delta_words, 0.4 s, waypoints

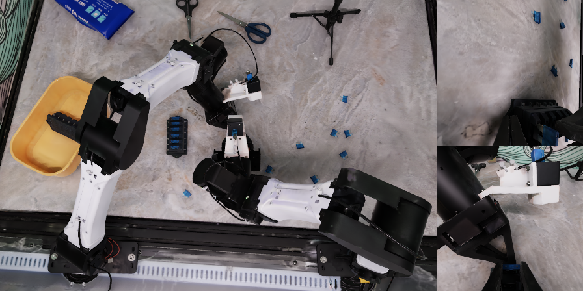R 22 784 283, 3 40 92, 100 -6 -1, 17. L 20 826 313, 56 71 -43, 12 -58 -81, 0. Camera 845, -3 95 31, 100 3 0

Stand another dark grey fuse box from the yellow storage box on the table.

R left 1 down 10 near 1 tipnear 1 ccw 1 tipright 1 close 15 L left 11 down 20 tipaway 1 tipleft 4 open 1
